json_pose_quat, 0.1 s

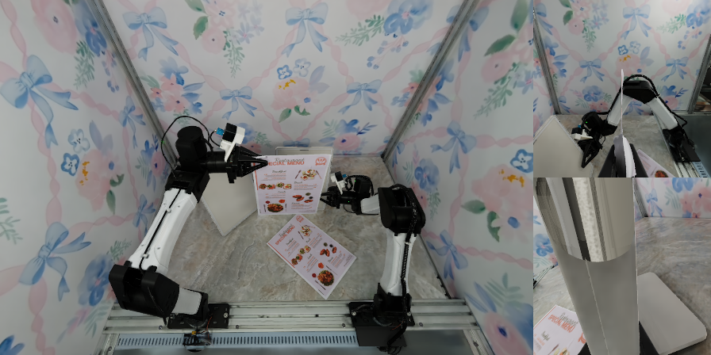R 446 -158 76, 19 98 -8, 88 -21 -43, 24. L 294 79 454, -1 -100 0, -100 1 2, 8. Camera -116 64 885, 64 1 -77, -1 -100 -2
{"right": {"position": [0.446, -0.158, 0.076], "rotation": [0.536, -0.656, -0.331, -0.415], "gripper": 0.024}, "left": {"position": [0.294, 0.079, 0.454], "rotation": [0.507, 0.503, -0.498, 0.491], "gripper": 0.008}}

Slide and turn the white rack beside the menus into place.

{"right": {"position": [0.441, -0.158, 0.096], "rotation": [0.526, -0.646, -0.345, -0.433], "gripper": 0.022}, "left": {"rotation": [0.508, 0.504, -0.498, 0.490], "gripper": 0.000}}
